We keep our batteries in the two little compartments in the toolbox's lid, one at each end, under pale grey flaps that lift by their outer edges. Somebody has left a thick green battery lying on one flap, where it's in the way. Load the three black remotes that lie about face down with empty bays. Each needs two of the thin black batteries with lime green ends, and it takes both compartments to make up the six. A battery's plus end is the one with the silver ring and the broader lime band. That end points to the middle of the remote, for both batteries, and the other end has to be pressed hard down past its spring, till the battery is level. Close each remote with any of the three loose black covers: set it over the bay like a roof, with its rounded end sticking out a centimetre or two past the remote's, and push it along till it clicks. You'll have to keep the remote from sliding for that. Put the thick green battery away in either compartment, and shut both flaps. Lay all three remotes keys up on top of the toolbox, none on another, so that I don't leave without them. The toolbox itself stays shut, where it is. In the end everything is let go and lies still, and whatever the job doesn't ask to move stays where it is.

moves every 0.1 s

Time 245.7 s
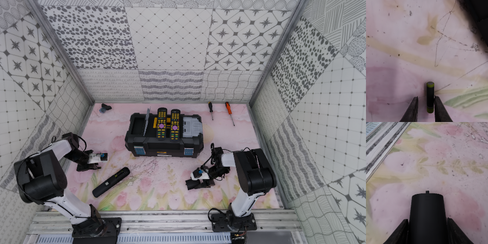C553 R518722316424561476469500595049 L388722335522597505514502401019

L501511495498500499482
L500506497499500500482
L499502499500500500491
L499502499500500500491
L500502499500500500491
L500502500
L500502500
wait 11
L501493500
L501485500
L507471498501496499491
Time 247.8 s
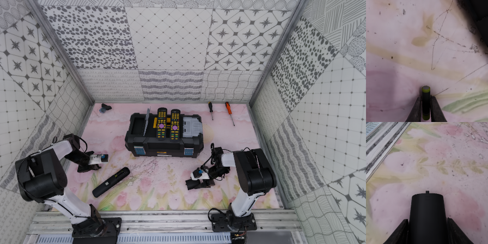C553 R518722316424561476469500595049 L388723334523597503513500401010

L513456496503491498491
L525455493505486497491
L537461490506482495491
L538476487503482493491
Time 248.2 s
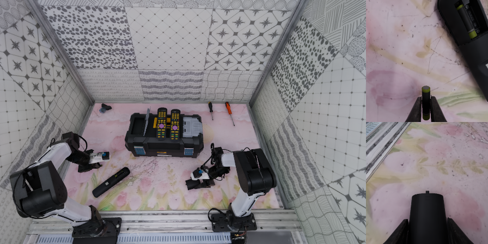C553 R518722316424561476469500595049 L395713332523597511522506403009

L539485484502480492492
L537487487504477493491
L529488492505480494492
L529483498507479494492
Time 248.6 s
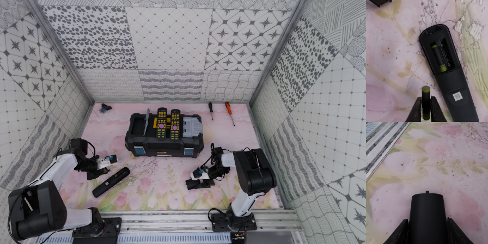C553 R518722316424561476469500595049 L407712326526595516537506407010

L530481501507477494491
L528482501507481495491
L526482502506481495492
L522485504505480495491
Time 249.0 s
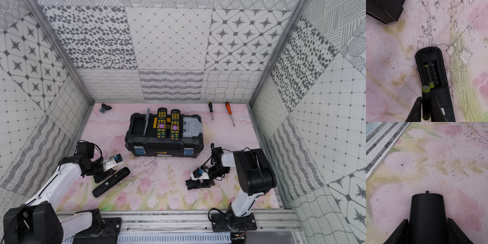C553 R518722316424561476469500595049 L417709324527593524550508414010

L521487504505482495491
L516487505505483497491
L507488508504486498491
L503493509504487499491
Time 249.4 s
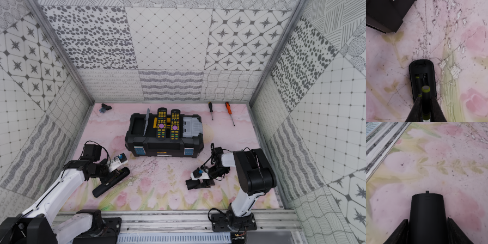C553 R518722316424561476469500595049 L423708323528592528559506420010

L500497509504489499491
L500500508505491500491
L500499509506492500491
L501497510507492500491
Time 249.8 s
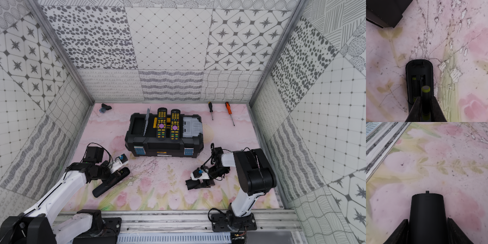C553 R518722316424561476469500595049 L424711322527592528564505423010

L501496511507493500491
L500495512507493500491
L499492512506494500491
L498491512506495500491
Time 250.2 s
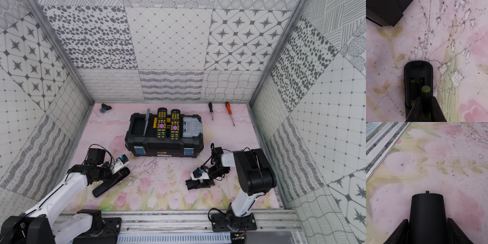C553 R518722316424561476469500595049 L425713322526592530566505426010

L498490511506496500491
L498490510506497501491
L498490509505497501491
L498490509505497501491
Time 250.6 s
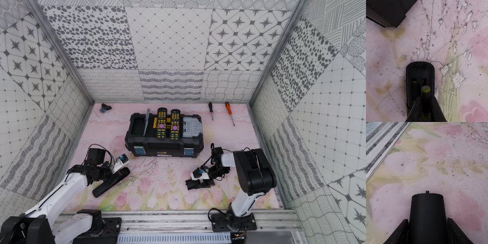C553 R518722316424561476469500595049 L424712323526591531567506426010

L499491508505498500491
L499492507504499500491
L500494506
L500496504
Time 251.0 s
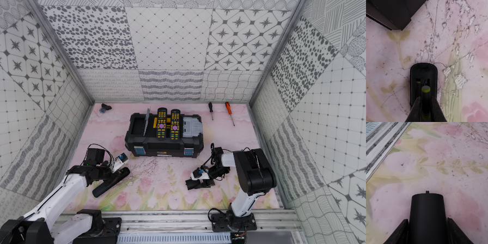C553 R518722316424561476469500595049 L424711324525591534568509428010

L500496504
L500497503
L500498502
L500500500
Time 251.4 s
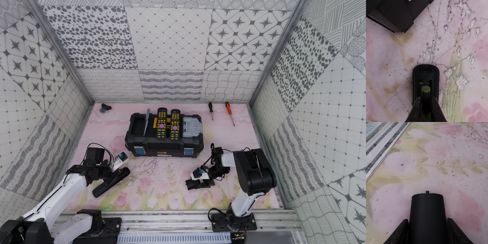C553 R518722316424561476469500595049 L424710325525590535568510428010

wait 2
L500507500
L500513500499500501491
L500519499
L499524496497500501491
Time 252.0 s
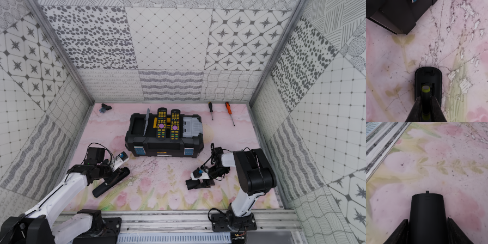C553 R518722316424561476469500595049 L424712326525590536569510428010

L496523493497500501491
L494519492
L494513493
L496510493
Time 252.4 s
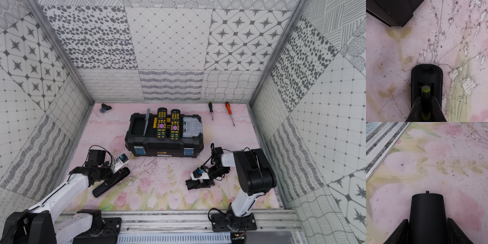C553 R518722316424561476469500595049 L423716325524590536569510428010

L498508494
L499508494
L499508493
L499508493
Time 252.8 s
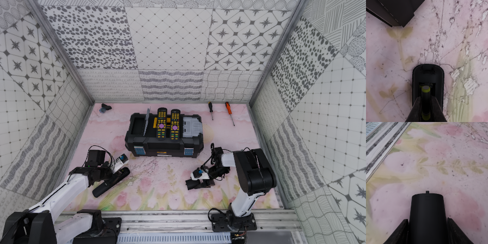C553 R518722316424561476469500595049 L423716325524590536569511428010

L500507493498500500514
L501504496498500500512
L501502498499500500510
hold
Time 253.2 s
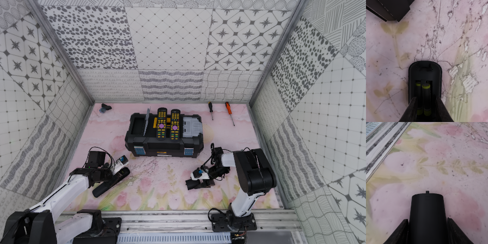C553 R518722316424561476469500595049 L423718324524591535569510428020

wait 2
L501491500
L501482499
L501482500
L501484502
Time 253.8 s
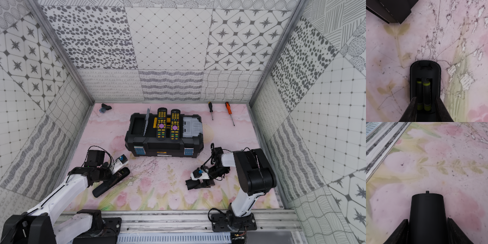C553 R518722316424561476469500595049 L423715324524591534569510428020

L504492502498500502500
L506496503496500504500
L507496506495499505500
L504496508495497506500
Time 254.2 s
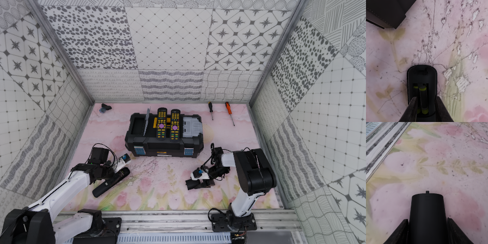C553 R518722316424561476469500595049 L425714325522593530566508426020

L503497507495496507500
L503497507495496507500
L501497504497496506500
L498497503499496504500
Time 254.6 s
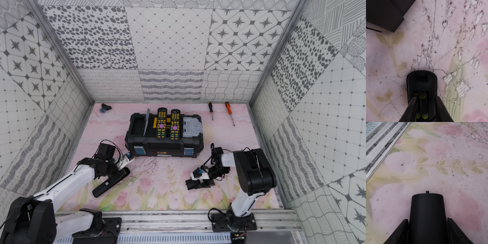C553 R518722316424561476469500595049 L427715326517595526566508426020

L496497501500496503500
L497496501500497502500
L498496501
L498496501
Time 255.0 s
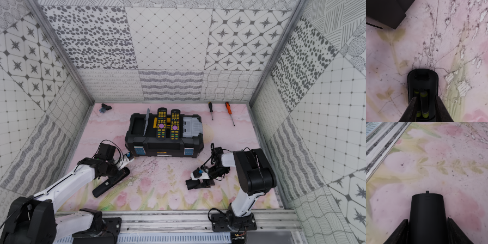C553 R518722316424561476469500595049 L426715326515595526568509427020

L499496502
L499496502
L500497502
hold
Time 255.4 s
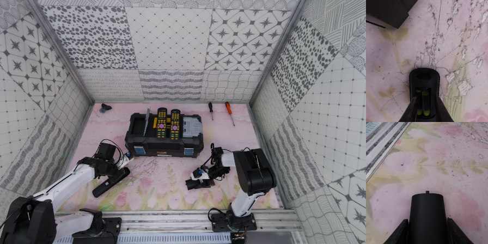C553 R518722316424561476469500595049 L426714326514595526569509428020

hold
hold
hold
L500499500500501500486
L500500500500501500486
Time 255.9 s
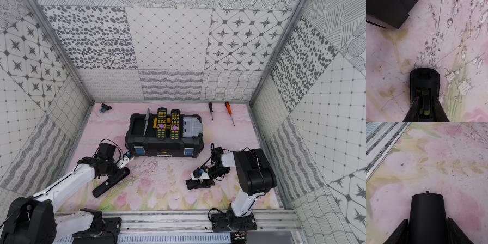C553 R518722316424561476469500595049 L426714326514595526569510428009

L500499500500500500493
L500500500
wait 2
L499506501
L498513502
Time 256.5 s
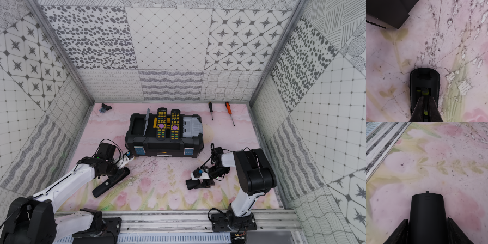C553 R518722316424561476469500595049 L426714327514595527569510428003

L498515502
L498519500
L497523487494501501500
L496527477490501502500
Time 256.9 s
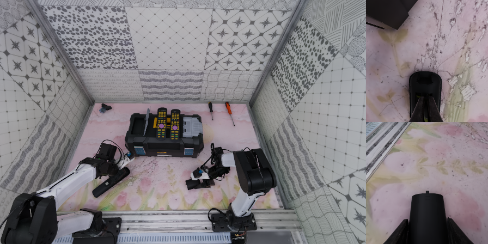C553 R518722316424561476469500595049 L426717327514595526569510428003

L494530469486501503500
L492533461482501504500
L490537455479501505500
L489538451477501505500
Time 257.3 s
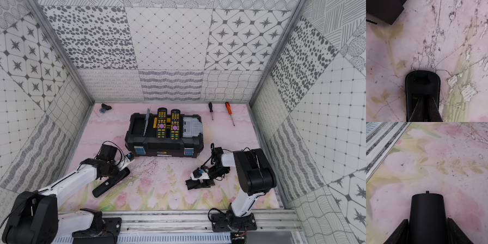C553 R518722316424561476469500595049 L426718326514596525568509428003

L489537451478501505500
L489535452479501505500
L493524465485501503500
L496512479492501501500
L499500491497501500500
L502489503502501499500
L502476502
L501465503
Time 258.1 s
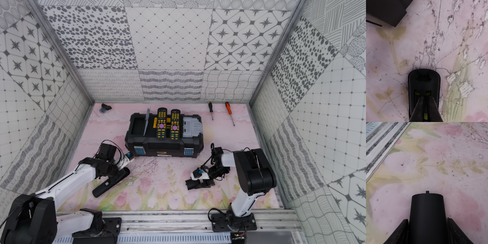C553 R518722316424561476469500595049 L426714327514595527568510428003

L501473501
L500490495
L499504489495500500500
L499507490496500500500
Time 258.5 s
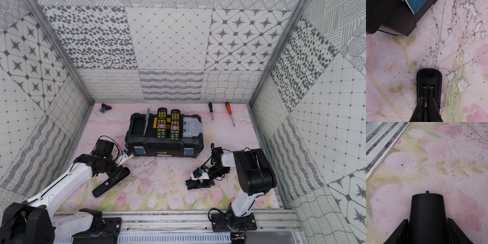C553 R518722316424561476469500595049 L426708328515595529569511428003

L500506493497500500500
L500505494
L500505495
L500505495
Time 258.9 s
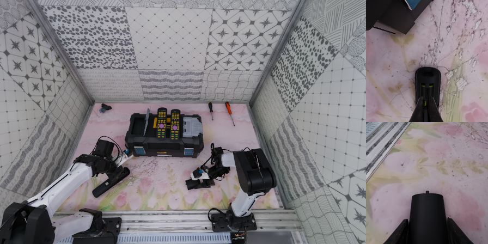C553 R518722316424561476469500595049 L426708327514595527568510428003

L500504497
L501502498
hold
hold
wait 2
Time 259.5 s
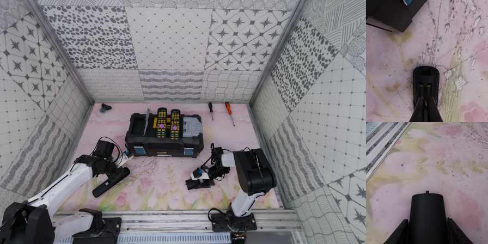C553 R518722316424561476469500595049 L426709327515595526568510428003

L487499493502500496540
L474497486504500493540
L472495486504501493540
L474494485506504492528
